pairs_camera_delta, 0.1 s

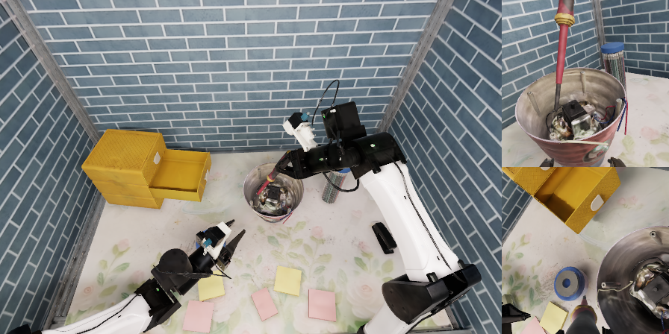R 80 -1 661, -68 15 71, 69 -17 70, 22. L -40 161 682, 68 -55 48, 72 64 -29, 36. Camera 861, -1 -65 -76

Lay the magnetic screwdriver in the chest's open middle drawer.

R: position x=-20 y=+24 z=-8 rotation rx=-2.9 ry=-4.9 rz=-4.3 grip=-22 | L: position x=+5 y=-18 z=-11 rotation rx=+5.9 ry=+5.0 rz=-2.3
